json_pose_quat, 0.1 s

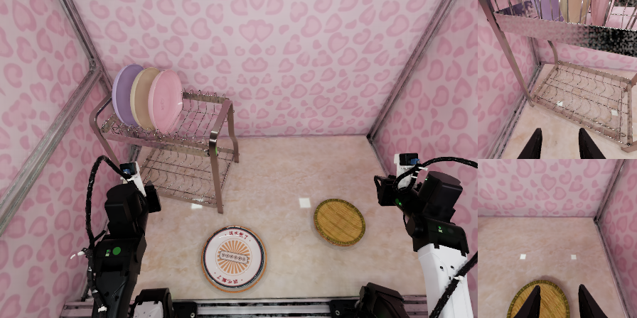R 298 -354 287, 89 1 -45, 1 -100 -1, 35. L 279 341 304, 91 20 -38, 20 -98 -3, 39. Camera -116 64 895, 64 0 -77, -1 -100 -1
{"right": {"position": [0.298, -0.354, 0.287], "rotation": [0.007, -0.850, -0.002, -0.526], "gripper": 0.035}, "left": {"position": [0.279, 0.341, 0.304], "rotation": [0.068, -0.826, -0.077, -0.554], "gripper": 0.039}}

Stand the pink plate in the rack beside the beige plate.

{"right": {"rotation": [0.007, -0.850, -0.003, -0.527], "gripper": 0.037}, "left": {"position": [0.285, 0.332, 0.310], "rotation": [0.040, -0.821, -0.055, -0.567], "gripper": 0.040}}
